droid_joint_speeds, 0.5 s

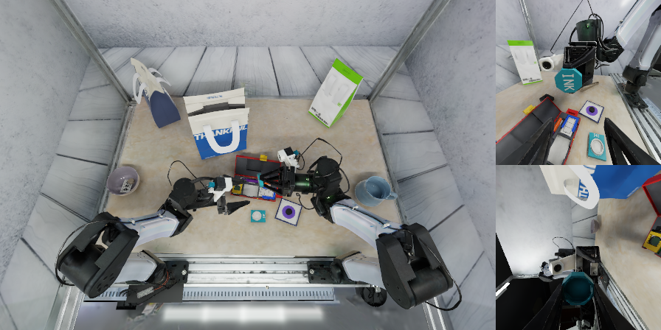R joints 21 82 30 44 -64 82, 253 -49 203, 9 99 -6, 0 -6 -100, 40. L joints -33 88 22 60 48 3, 228 13 164, 17 -98 -7, -99 -17 1, 66. Camera 0 0 850, 43 0 -90, 0 -100 0

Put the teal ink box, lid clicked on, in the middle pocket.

[0.00, 0.00, 0.00, 0.00, 0.00, 0.00, 1.00, 0.01, 0.01, 0.01, 0.02, 0.00, -0.02, 0.27]
